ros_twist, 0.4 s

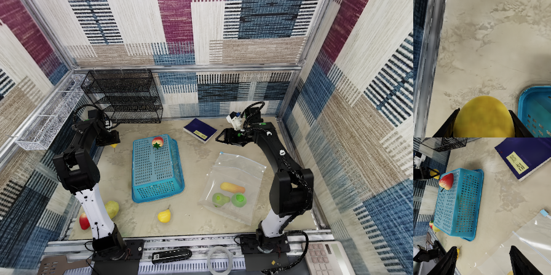R 394 -155 219, 32 71 -63, 29 -70 -65, 60. L 502 432 98, 33 8 -94, 20 -98 -1, 53. Camera -110 -75 883, 62 -1 -79, -4 -100 -2

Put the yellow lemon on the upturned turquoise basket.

right_twist: {linear: {x: 0.000, y: 0.000, z: 0.000}, angular: {x: 0.00, y: 0.00, z: 0.00}}
right_gripper: {position: 0.060}
left_twist: {linear: {x: -0.040, y: -0.131, z: 0.098}, angular: {x: 0.00, y: 0.00, z: -0.40}}
left_gripper: {position: 0.048}
